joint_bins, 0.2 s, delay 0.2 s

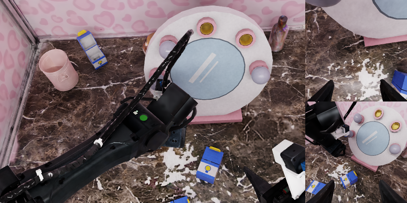R joints 54 34 35 -19 15 4, 199 -116 252, 75 58 -32, 61 -79 1, 72. L joints -41 95 74 -49 -19 -33, 317 100 123, 43 4 -90, -6 -100 -8, 71. Camera 4 1 856, 47 15 -87, 7 -99 -13

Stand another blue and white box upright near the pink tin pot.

126 128 128 128 125 127 199 121 141 148 108 140 129 198
